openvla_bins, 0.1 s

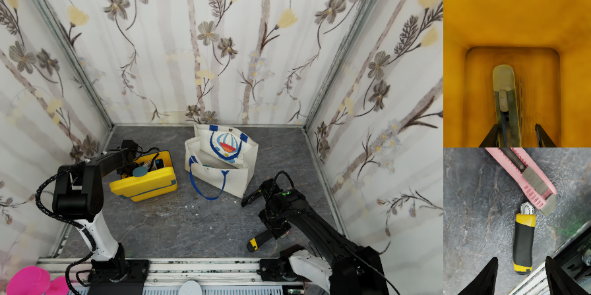R 189 311 804, -1 64 77, 52 66 -54, 56. L -328 157 960, 29 51 81, 34 73 -59, 43. Camera 891, 2 -63 -78

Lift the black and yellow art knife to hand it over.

128 128 128 128 128 128 146 128 128 128 128 128 128 111
